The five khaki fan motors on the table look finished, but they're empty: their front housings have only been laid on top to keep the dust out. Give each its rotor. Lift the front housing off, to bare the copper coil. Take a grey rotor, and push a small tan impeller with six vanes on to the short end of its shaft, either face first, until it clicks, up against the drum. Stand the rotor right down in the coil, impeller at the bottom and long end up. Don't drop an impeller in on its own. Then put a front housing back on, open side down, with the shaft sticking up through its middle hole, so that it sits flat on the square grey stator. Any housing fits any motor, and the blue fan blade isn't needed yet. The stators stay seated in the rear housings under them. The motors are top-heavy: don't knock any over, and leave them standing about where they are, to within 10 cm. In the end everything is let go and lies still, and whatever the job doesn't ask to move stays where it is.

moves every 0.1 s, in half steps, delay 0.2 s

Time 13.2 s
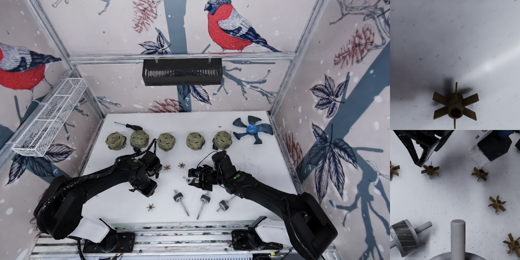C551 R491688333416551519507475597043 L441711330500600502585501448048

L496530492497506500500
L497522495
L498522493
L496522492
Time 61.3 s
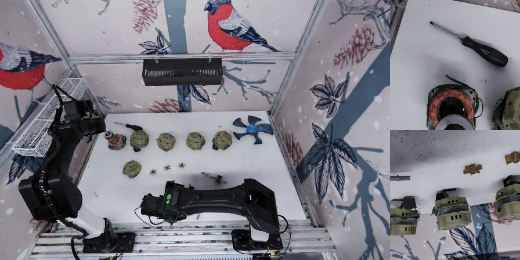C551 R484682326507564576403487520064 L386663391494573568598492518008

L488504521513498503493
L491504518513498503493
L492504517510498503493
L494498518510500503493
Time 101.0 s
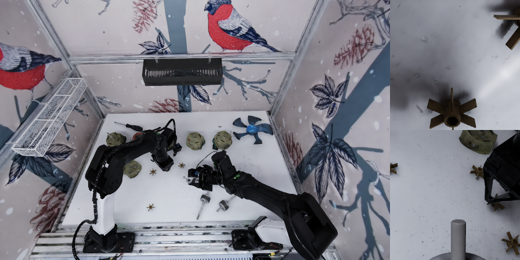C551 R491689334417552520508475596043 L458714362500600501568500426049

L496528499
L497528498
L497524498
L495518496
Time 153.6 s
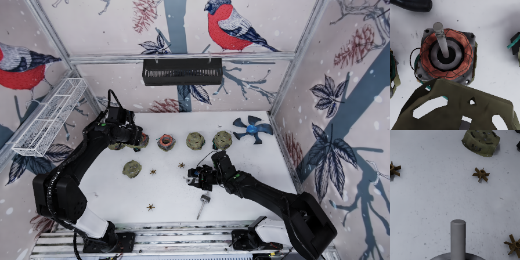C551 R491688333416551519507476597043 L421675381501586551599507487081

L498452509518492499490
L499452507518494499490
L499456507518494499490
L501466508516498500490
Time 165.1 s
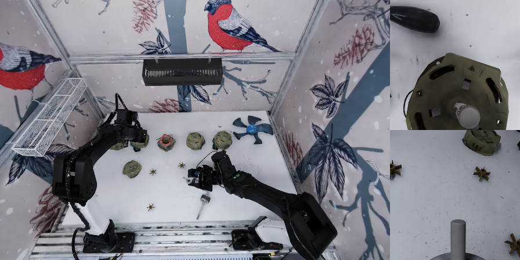C551 R491688333416552519507476597043 L420688395499583555599507492092

L531472435487530507500
L534500438481538511500
L540516437479544511500
L544524435476548511460
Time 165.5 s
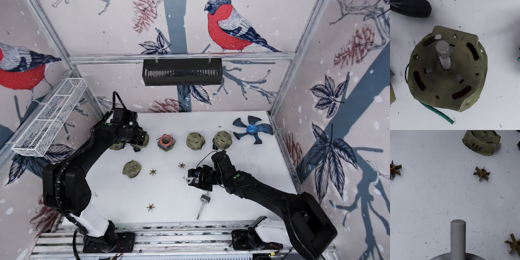C551 R491688333416552519507476597043 L422682386501587550598509484092

L543530432476550511460
L542536434474550513474
L542542434473550512495
L540546437470550512500
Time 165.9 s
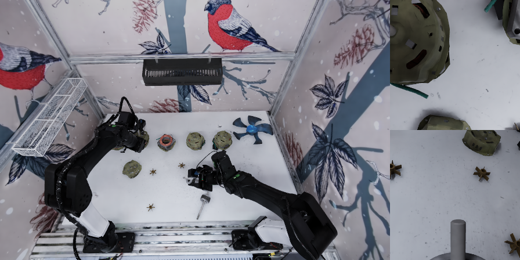C551 R491688333416552519507476597043 L427688377504593537592511462052

L540550437470548512500
L527536453478536508500
L524530453479534507500
L524524460482532506500
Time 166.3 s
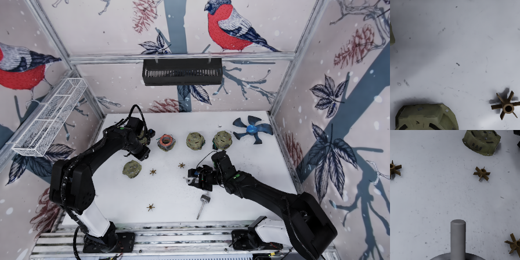C551 R491688333416552519507476597043 L433695369504598522581509442049

L525526459482530506500
L522520466485524503500
L518516468486522504500
L515512474488518503500
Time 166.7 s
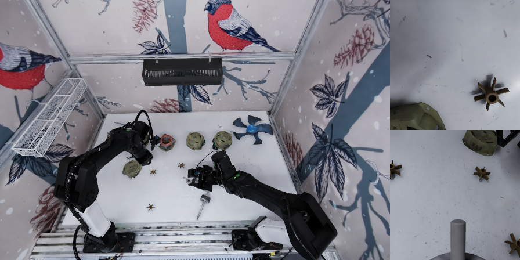C551 R491688333416552519507476597043 L435700364503599513572507431049

L515512474488518503500
L514510476490518503500
L513508477490516503500
L513508477490514503500
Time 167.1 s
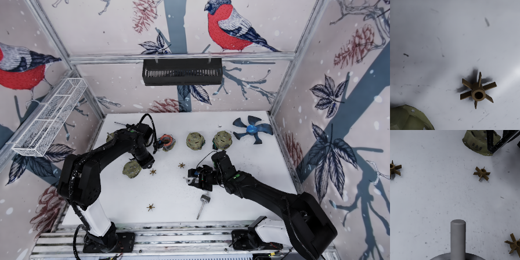C551 R491688333416552519507476597043 L437703361502600507567504426049

L514510476490514503500
L512508479490514503500
L509502482493510502500
L506500487494508501500
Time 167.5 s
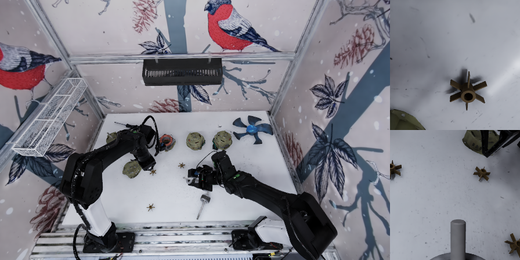C551 R491688333416552519507476597043 L438705359500600504563503422049

L506496489497506500500
L506496489497506500500
L506496489497506500500
L505496491
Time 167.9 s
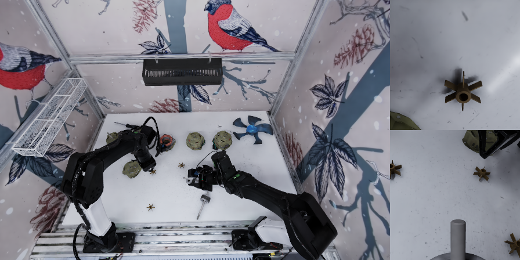C551 R491688333416552519507476597043 L439705358500600502561502421049

L502496494
L502496497
hold
L502496501
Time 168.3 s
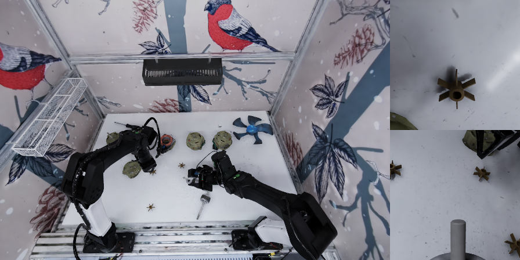C551 R491688333416552519507476597043 L439705357499600501560501420049

L502496501
L502496501
L502496501
hold
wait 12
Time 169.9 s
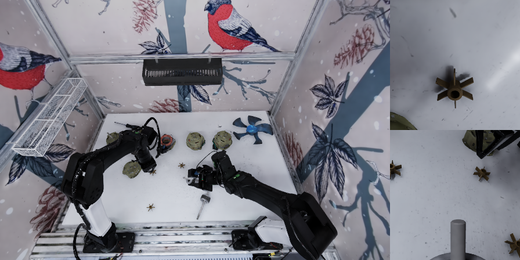C551 R491688333416552519507476597043 L439705357500600501559501419049

hold
L497522500500498500500
L496540499501496498500
L494552498
L496546502
L500540510
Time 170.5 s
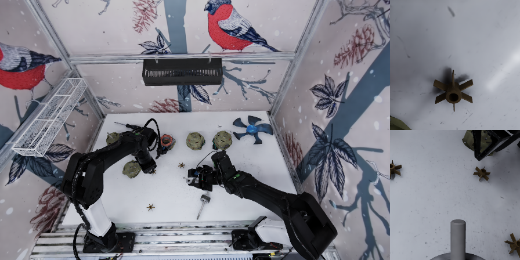C551 R491688333416552519507476597043 L439708356500600501559501419049

L501538511
L499540507
L499542504
L498538503
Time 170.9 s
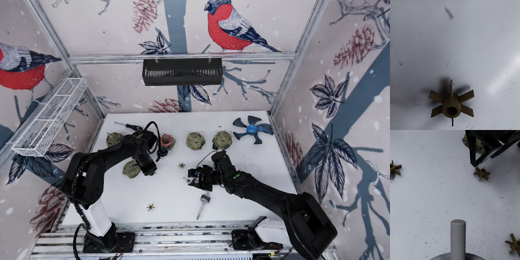C551 R491688333416552519507476597043 L439711356501600503559502419049

L497540500496496502500
L496540499496496502500
L496540499494496501500
L495538496494496501500
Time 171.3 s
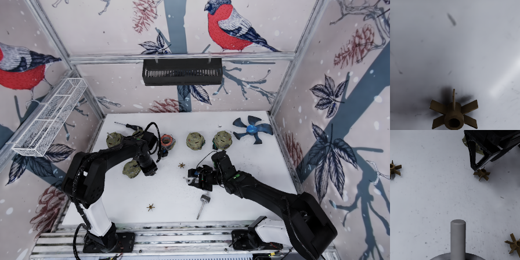C551 R491688333416552519507476597043 L439713357501600504559502419049

L496536499494496501500
L494532498495496503500
L494528498495496503500
L492526497495496503500
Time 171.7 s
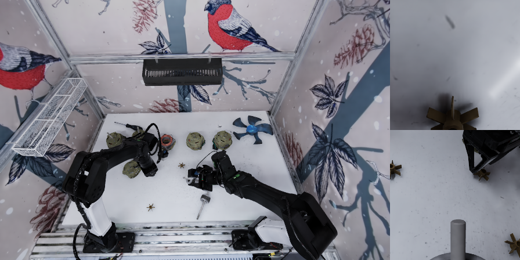C551 R491688333416552519507476597043 L440715357502600504559502419049

L492526497495496503500
L494526498495496503500
L492522497496496502500
L494514498
